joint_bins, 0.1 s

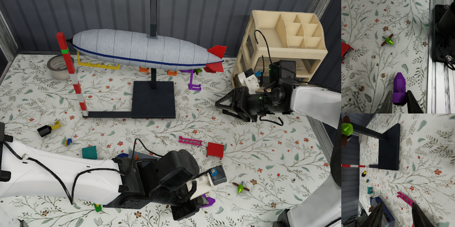R joints -4 93 56 -21 -46 19, 369 -202 119, 40 70 -59, 4 -65 -75, 38. L joints -74 96 51 0 4 5, 109 -115 79, 13 -70 -70, -98 -17 -1, 18. Camera -122 2 696, 63 -6 -78, -4 -100 5

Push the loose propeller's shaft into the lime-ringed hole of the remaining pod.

128 130 132 121 128 138 111 128 128 128 128 128 128 28
